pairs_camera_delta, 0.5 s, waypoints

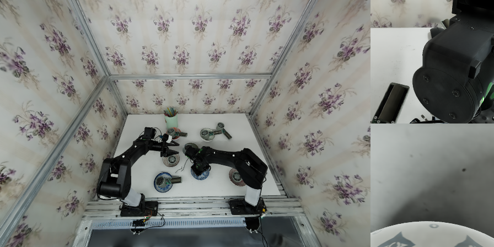R 92 318 873, 0 65 76, 83 -42 36, 38. L -49 146 782, 98 14 10, -4 75 -66, 47. Camera 896, 1 -65 -76

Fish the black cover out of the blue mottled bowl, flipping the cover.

R: position x=+0 y=-13 z=-15 rotation rx=-0.2 ry=+0.0 rz=+0.3 grip=-38 | L: position x=+0 y=+1 z=+0 rotation rx=+0.2 ry=-0.2 rz=-0.1 grip=-1
